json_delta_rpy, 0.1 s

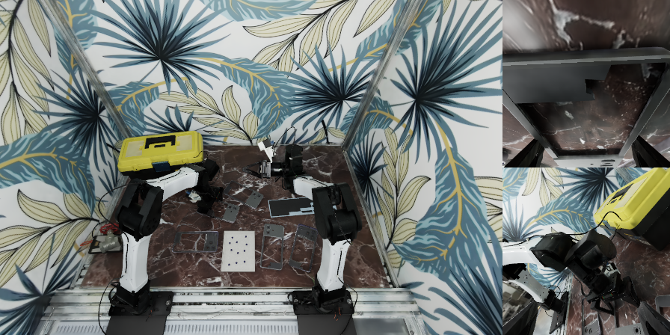R 416 -50 211, 6 100 -4, 65 -7 -76, 93. L 354 86 15, -8 -25 -96, 95 -32 0, 83. Camera -110 -61 878, 62 -1 -78, -1 -100 0

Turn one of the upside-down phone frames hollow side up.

{"left": {"position": {"x": 0.6, "y": -0.4, "z": 5.1}, "rotation": {"roll": -0.2, "pitch": -0.5, "yaw": 0.1}, "grip": 0.80}}
